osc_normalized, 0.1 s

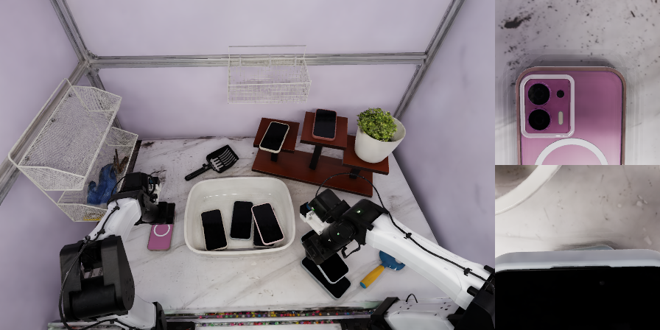R 197 -154 121, 15 13 -98, 53 -85 -3, 75. L 333 346 69, 35 -2 -94, 0 -100 2, 88. Camera -116 57 878, 64 -1 -77, -2 -100 0

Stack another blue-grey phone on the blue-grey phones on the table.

[-0.027, -0.020, -0.096, -0.060, 0.059, 0.028, -0.42, 0.000, 0.000, 0.000, 0.000, 0.000, 0.000, -1.00]
